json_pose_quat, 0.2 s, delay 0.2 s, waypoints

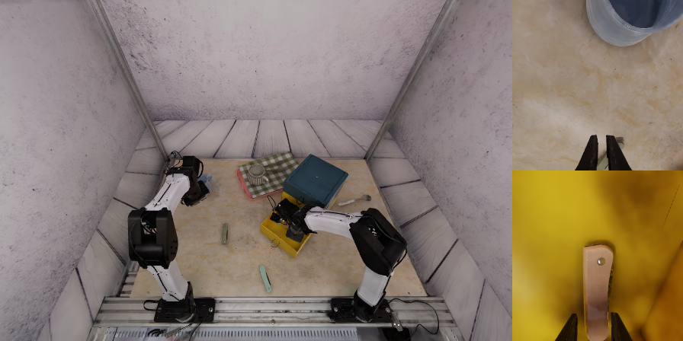R 295 -117 33, 33 -13 -94, 83 -42 35, 30. L 388 302 127, 25 0 -97, 58 -80 15, 6. Camera -129 57 903, 66 0 -75, 0 -100 0
{"right": {"position": [0.295, -0.117, 0.033], "rotation": [0.145, 0.837, 0.517, 0.106], "gripper": 0.030}, "left": {"position": [0.388, 0.302, 0.127], "rotation": [0.038, 0.942, 0.311, 0.121], "gripper": 0.006}}

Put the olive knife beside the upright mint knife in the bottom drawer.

{"right": {"position": [0.282, -0.113, 0.092], "rotation": [0.141, 0.837, 0.513, 0.130], "gripper": 0.029}, "left": {"rotation": [0.039, 0.941, 0.313, 0.121]}}
